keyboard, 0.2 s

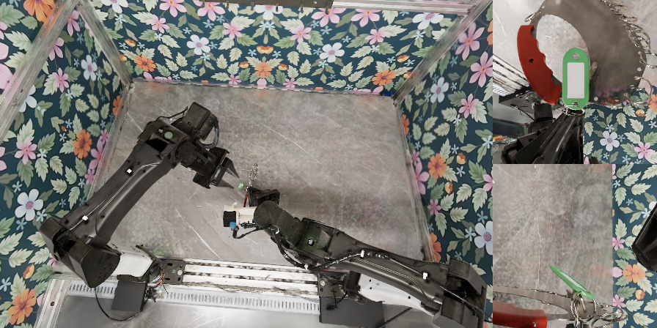R 19 684 219, -44 52 74, 1 -82 58, 1. L -36 636 235, 61 78 -15, 45 -18 87, 27. Camera 884, 0 91 41, 100 0 0

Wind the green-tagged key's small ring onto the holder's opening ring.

R> a1 r1 s1 x1 L> d1 f1
